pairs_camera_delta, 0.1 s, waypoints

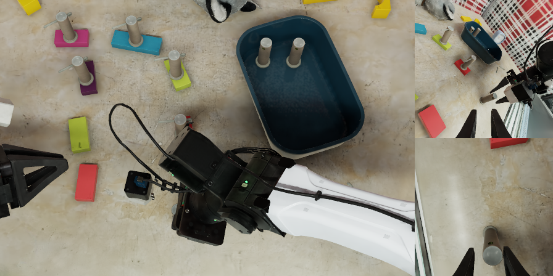R -36 115 803, -42 28 86, 18 -91 38, 31. L -206 35 723, 87 -23 43, 48 32 -81, 15. Camera 853, 0 -36 -93

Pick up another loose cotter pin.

R: position x=+20 y=-31 z=-53 rotation rx=-6.2 ry=+8.4 rz=+18.2 grip=+1 | L: rotation rx=-0.2 ry=-0.1 rz=+0.2 grip=-1
